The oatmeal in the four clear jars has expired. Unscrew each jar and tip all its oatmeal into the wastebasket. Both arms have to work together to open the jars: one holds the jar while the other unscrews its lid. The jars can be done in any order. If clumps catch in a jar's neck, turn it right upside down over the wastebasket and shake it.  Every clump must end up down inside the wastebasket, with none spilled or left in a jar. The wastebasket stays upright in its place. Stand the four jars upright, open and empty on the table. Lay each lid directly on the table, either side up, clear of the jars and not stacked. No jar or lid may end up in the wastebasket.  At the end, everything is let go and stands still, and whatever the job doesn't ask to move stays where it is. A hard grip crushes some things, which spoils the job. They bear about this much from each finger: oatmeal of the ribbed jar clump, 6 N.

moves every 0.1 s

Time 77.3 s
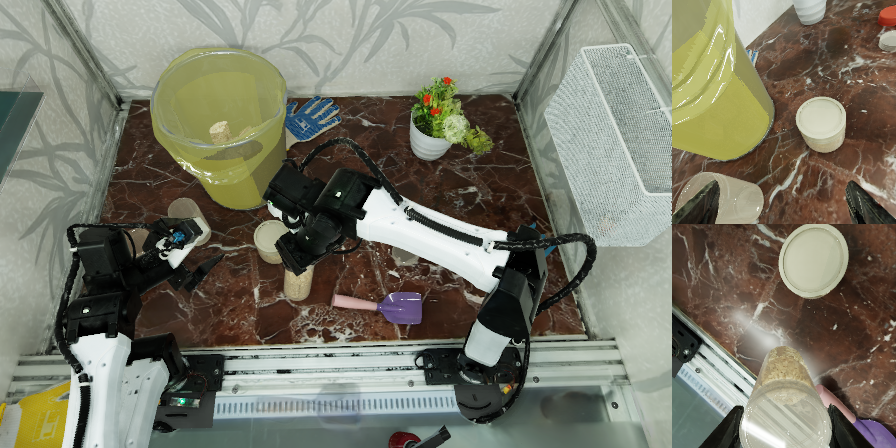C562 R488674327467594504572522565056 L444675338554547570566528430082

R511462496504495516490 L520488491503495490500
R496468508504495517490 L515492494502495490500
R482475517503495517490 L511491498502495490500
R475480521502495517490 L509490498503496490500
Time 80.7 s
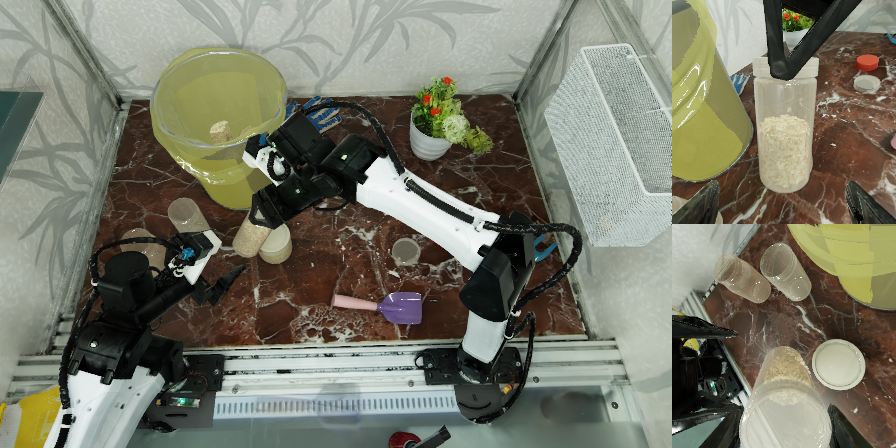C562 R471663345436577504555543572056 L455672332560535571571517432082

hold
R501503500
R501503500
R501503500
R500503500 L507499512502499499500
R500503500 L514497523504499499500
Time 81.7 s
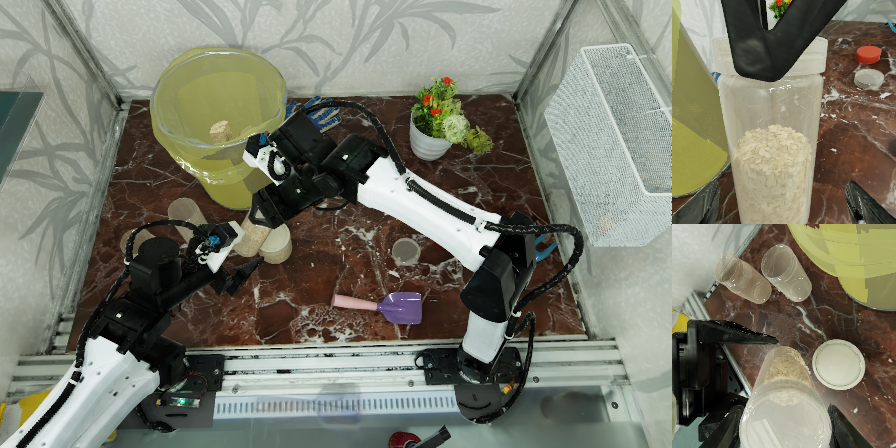C562 R471663345436576504555543572056 L462679338561540568569516429082

R500503500 L506497513504498498500
R501503500 L505498510503498498500
R500503500 L503496507503499498489
R500503500 L502495504503499498489
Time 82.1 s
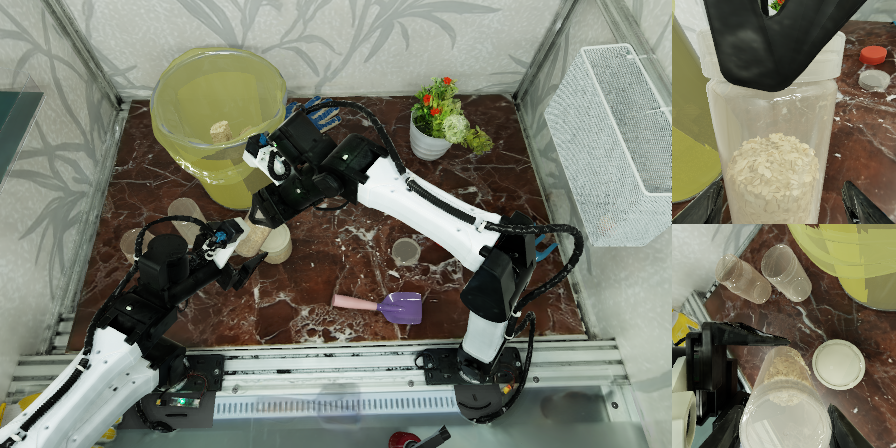C562 R471663345436576504555543572056 L463680341561540569569516430075

R500503500 L500494503503499498494
R500503500 L500494502503499499500
R500503500 L500495502
R500502500 L500495502
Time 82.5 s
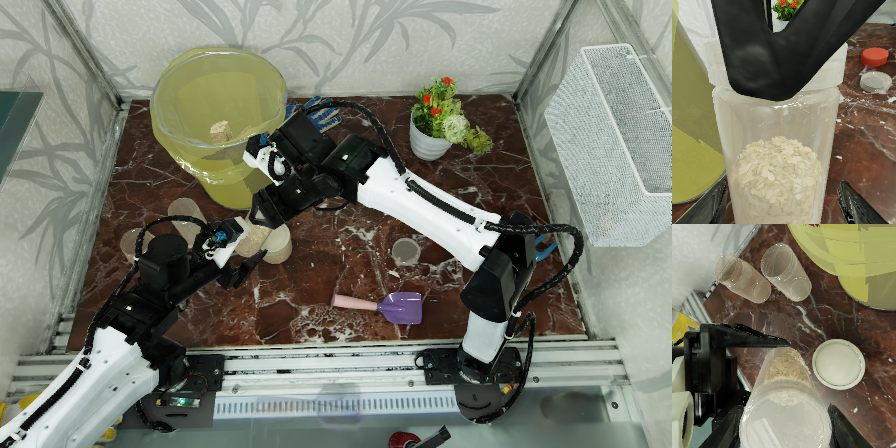C562 R471663345436577504555543572056 L463679341560539570570517430072

L500495502502500499489
L500497501502500499489
L500498500501500499494
hold
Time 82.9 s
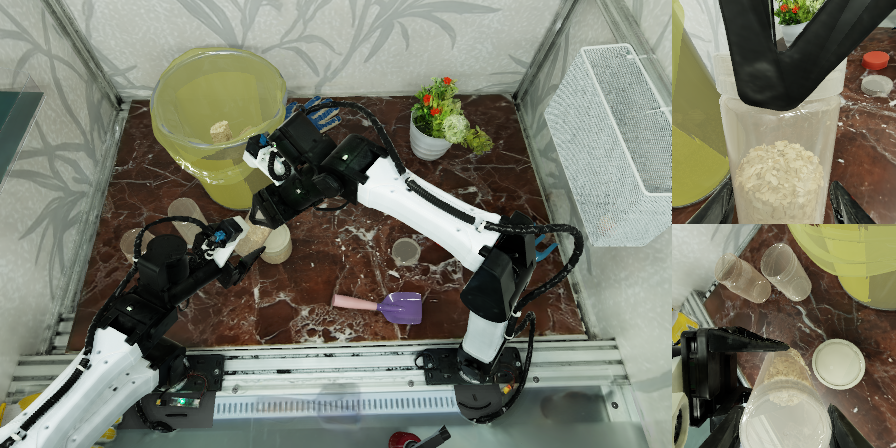C562 R471663345436577504555543572056 L463679341561537570570517431062

hold
hold
L500500500500500500460
L500500500500500500460
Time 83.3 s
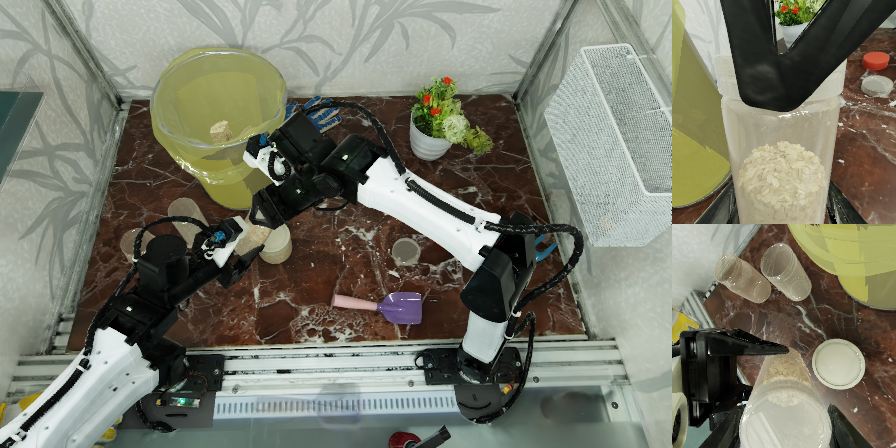C562 R471663345436577504555543572056 L463679341560537571570517431054

L500500500500500500460
L500500500500500500460
L500500500500500500460
R499500499503493502490 L501500499497507499490
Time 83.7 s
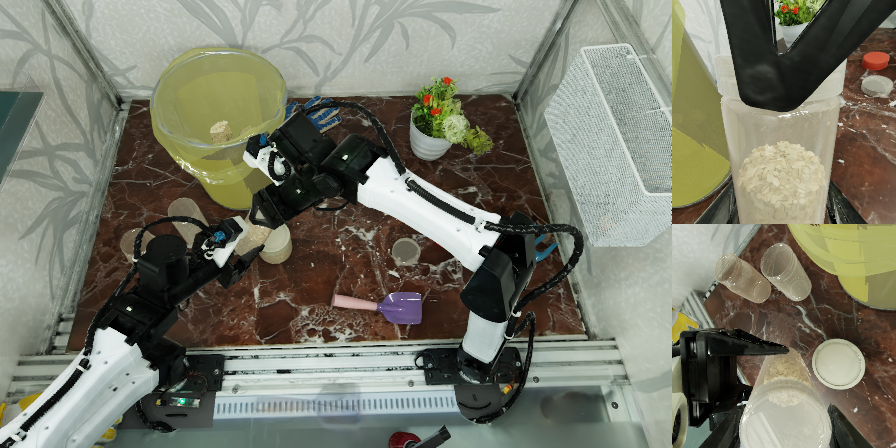C562 R471663345436577504555543572056 L463679341561537570570517431054

R498499497506486504490 L502500497493513497490
R498499496508480505490 L505500493490520495490
R499497495510476506490 L508499489488524494490
R500497494511474506490 L508499485486525493490
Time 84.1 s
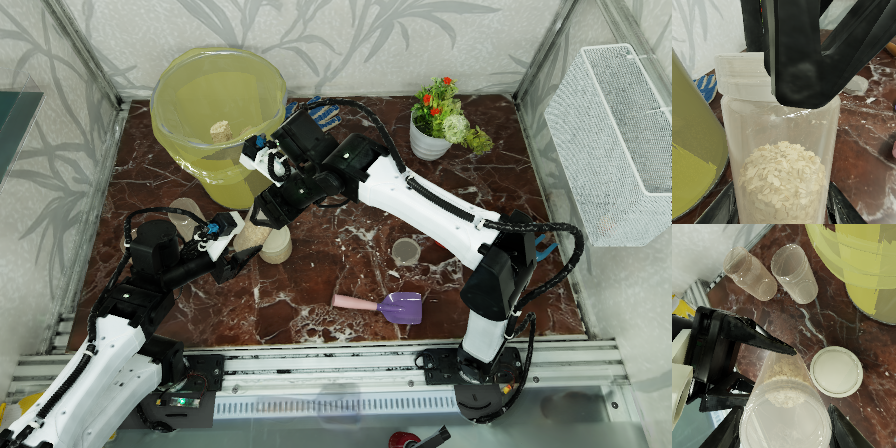C562 R471663345433575500543539581056 L464679342572539557559509420054

R500498493511473506490 L508500482484526493490
R500499493511473506490 L506501482483524493490
R500500493511473506490 L504502482483523494490
R500499493511473506490 L502501482483522494490
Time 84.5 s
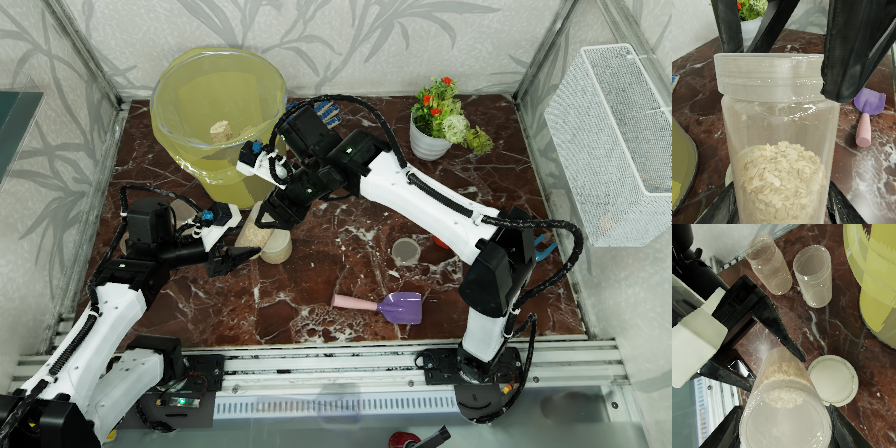C562 R471664345431572492523531592056 L464680341583542536543494410054

R499498493511473507490 L501500482483521493490
R500496493511473507490 L501498484484520493490
R500494492511473507490 L500496485485519494490
R501493491511473506490 L500494493492519495490
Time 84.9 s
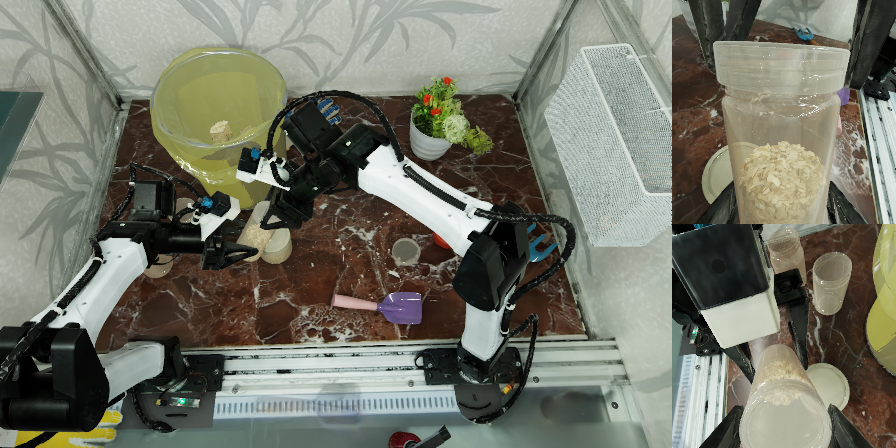C562 R472665345431571485501521598056 L464682341589544515526480406054

R501495489509473506490 L500491500499519494490
R500496487505479505490 L501490498501514494490
R502496488505478505490 L502488493501510493490
R503494491507477505490 L503486489500506492490
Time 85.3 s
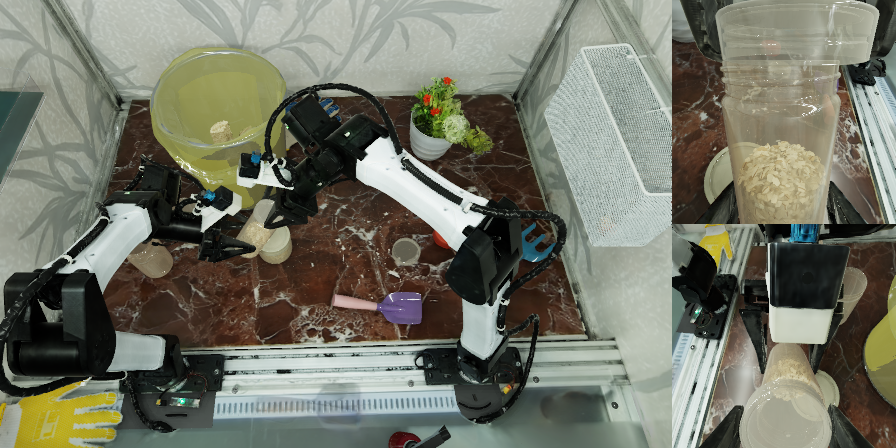C562 R472664345432570479481511598056 L464683342589545505514482403054

R503490495508476506490 L503485492499503492490
R505489496508478506490 L502486495498502493490
R507490495506481505490 L502487496497501493490
R506493492503485504490 L502488496497501494490
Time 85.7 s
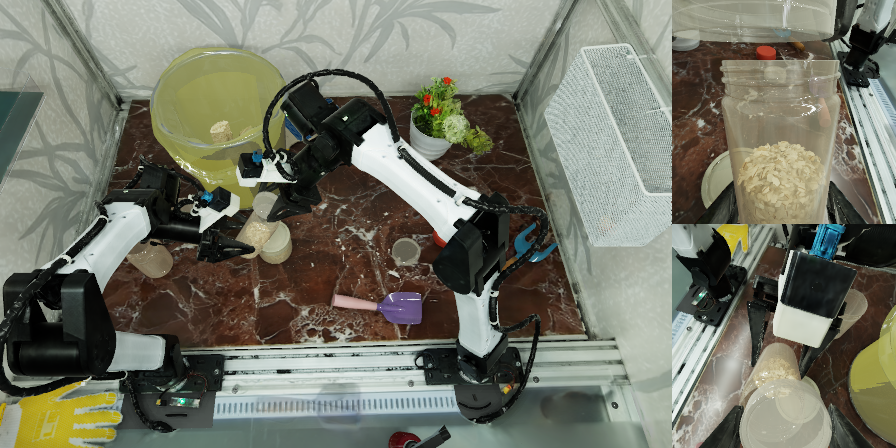C562 R472660347432569474464499593056 L464680342591542503512483402054

R505493491502485503490 L502492497497501495490
R505494492502485503490 L501497497497500497490
R504493494503484504490
R506494494502485503490
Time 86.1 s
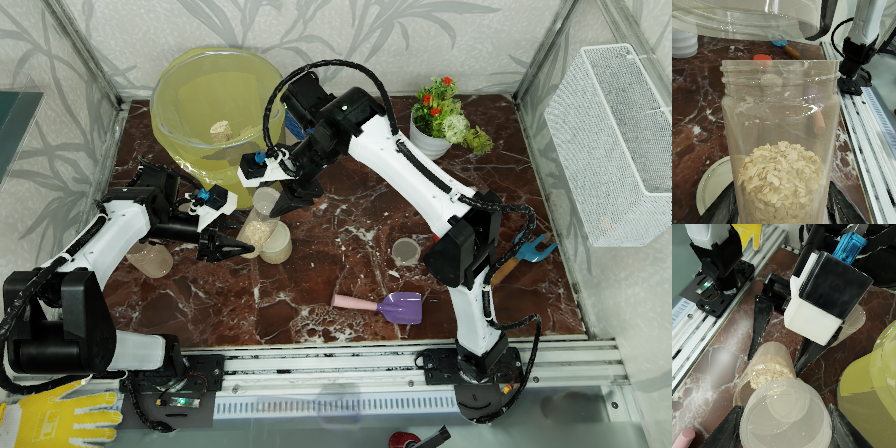C562 R472658348433569472453491588056 L465679341592538502510480402054

R505496492500489502490
R505499490497492501490
R504501488495495500490
R503500490495496501490
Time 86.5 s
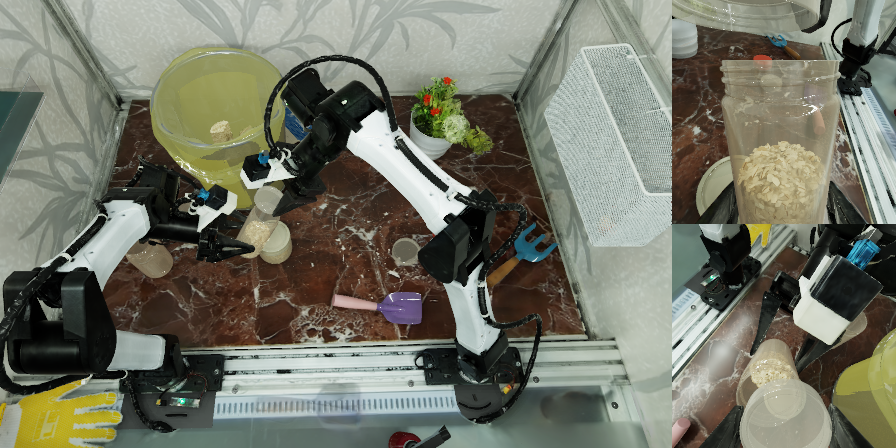C562 R473657348435569470448488584056 L465679341592538502510480402054

R502499492495497501490
R501499492495497501490
R501499494495498501490
R501500496497499501490
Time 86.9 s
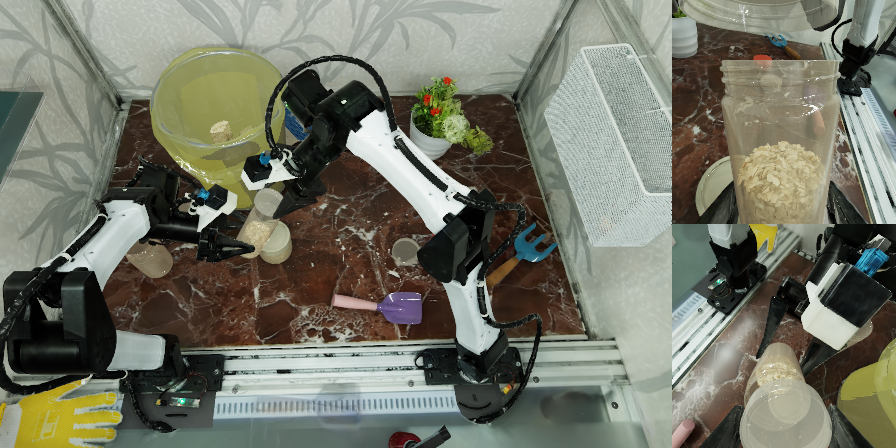C562 R473657346435568466446490584056 L465679341592538502511480403054

R500500498
hold
hold
hold
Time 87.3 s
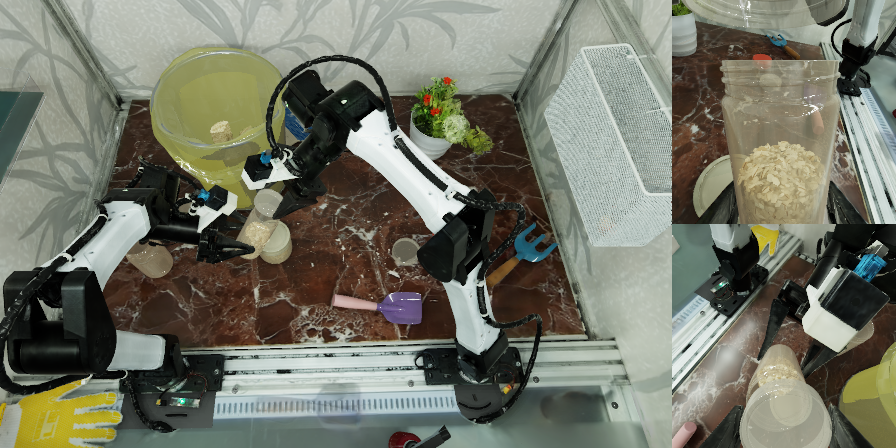C562 R473657346434567465446491584056 L465679341592538502511479403054

hold
hold
hold
R500498500
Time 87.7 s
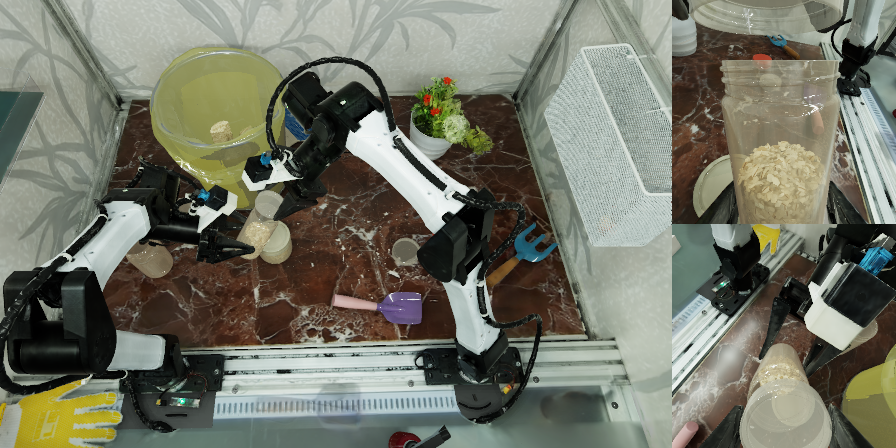C562 R473658345435567464446492584056 L465679341592538502511479403054

R500498500
R513504504502501499490
R525509508503502498490
R534514514504504496490
R536512519507505496490
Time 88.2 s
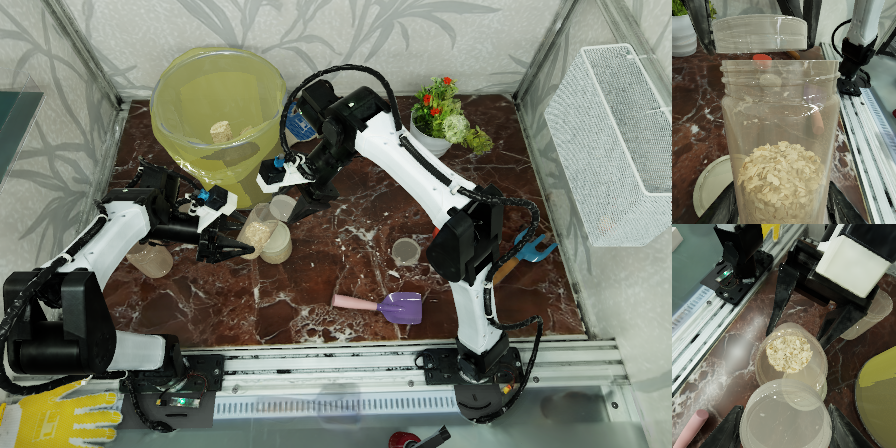C562 R480664348437569464448497586056 L465679341592538502511479403054

R535512521509506495490
R524508514509504496490
R524511517508505494490 L499493502495499501490
R526514520508506492490 L499486504490498501490
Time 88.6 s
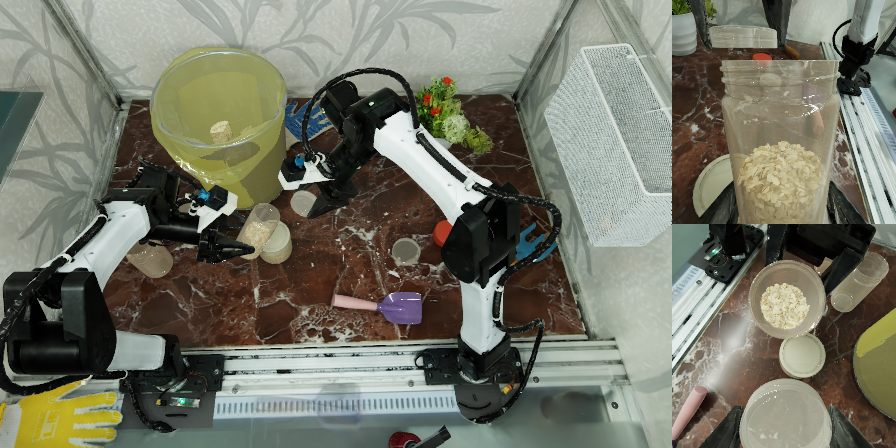C562 R489668353438573470453497588056 L465679341592539502511478403054

R531519524507508490490 L498479506487496501490
R535522526507510489490 L498472510484495501490
R536521527507510488490 L497470511481493501490
R536520526507510488490 L497469512479493501490
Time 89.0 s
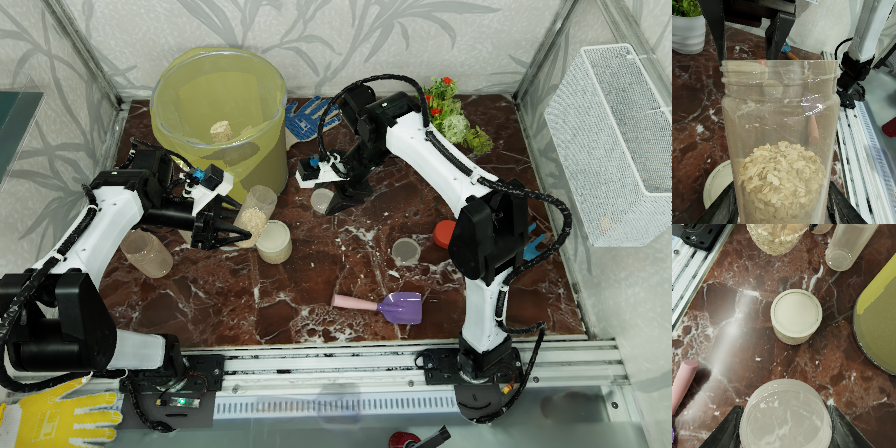C562 R498677360443579477462499592056 L464670344592540503516469406054

R535519526507510489490 L496468512479492501490
R536521525506511488490 L496467512479491501490
R537522525506511488490 L495467511479491501490
R537521525506511488490 L495466510480490501490
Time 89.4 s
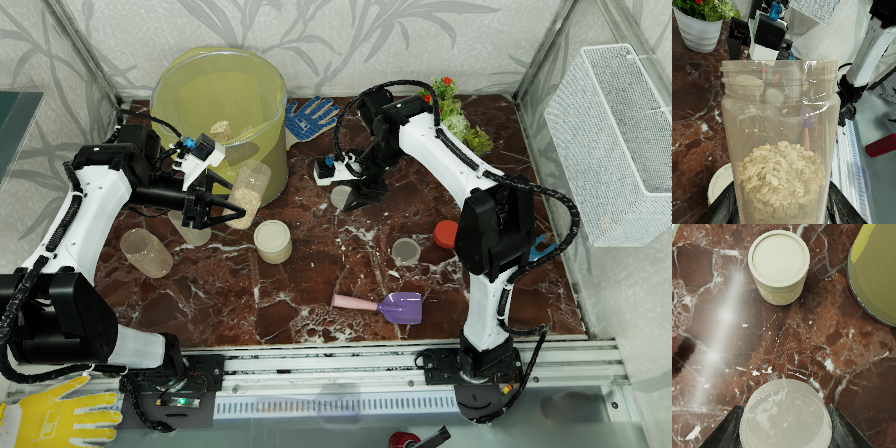C562 R508685367449585484471501596056 L462658348591540505524456413054

R537521525506511488490 L494467509480489502490
R537520525506511487490 L493468508481489502490
R537521527506512488490 L493469511481488502490
R537523528506512488490 L493471515482488502490
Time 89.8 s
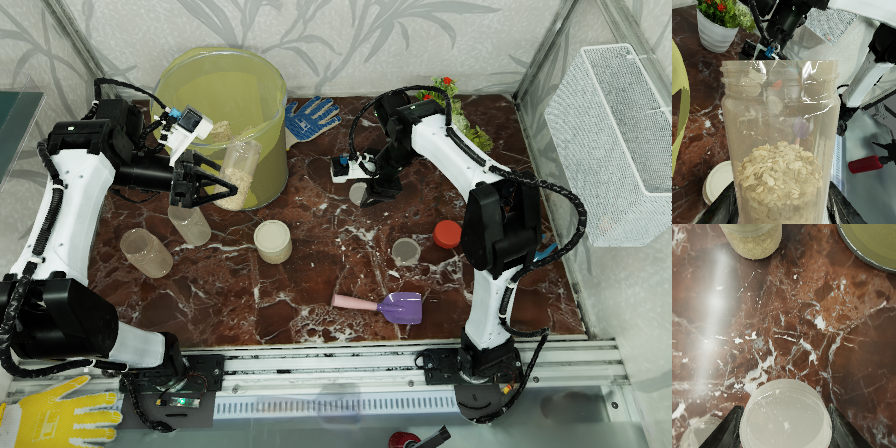C562 R519692374456589492482500598056 L460646351590543509534446423054

R535524527505512489490 L494474517482488501490
R532529524504511490490 L494476525483488501490
R528535520502510491490 L495477532483487501490
R524537515501508492490 L496481533485488502490
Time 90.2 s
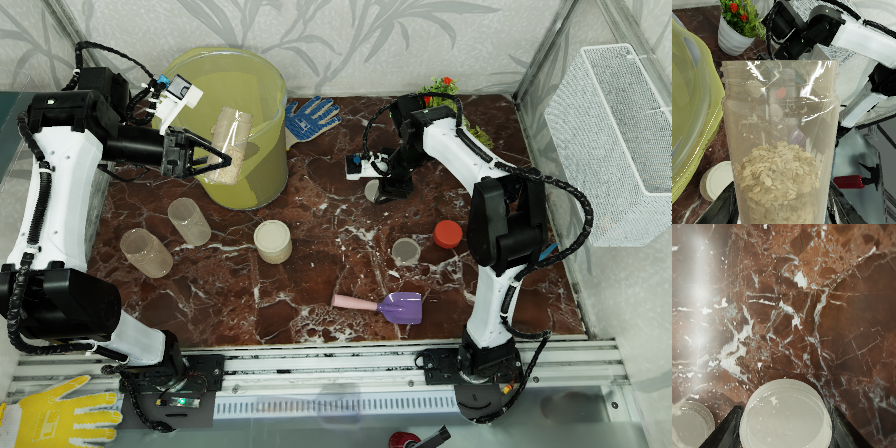C562 R527699379461592499492497600056 L458637358588545514543437435054

R517538510499506493490 L497485537485487501490
R511538505499504494490 L499488539485486501490
R507533503499502495490 L500491537486487501490
R506530502499502495490 L503493541486486500490
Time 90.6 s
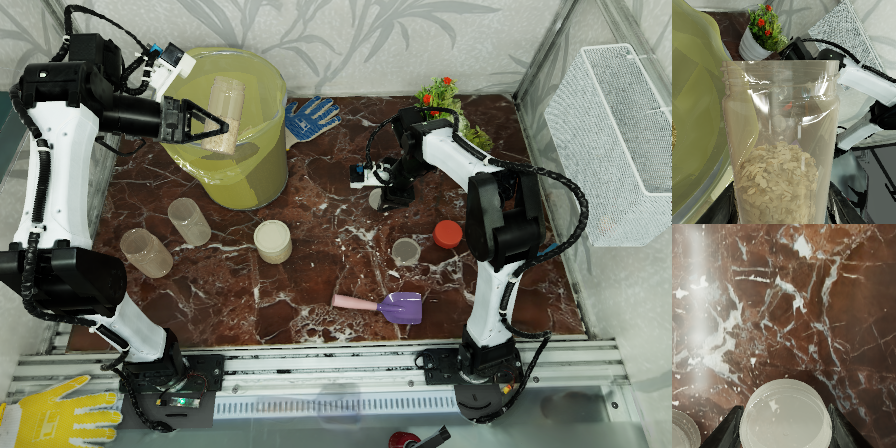C562 R530708380463593499494499600056 L456632369586547521551429451054

R505527503499502496490 L505493545485483500490
R505521503500502496490 L506496536489487500490
R506522500498501496490 L508493537489485499490
R506524498497501495490 L508491538488483499490
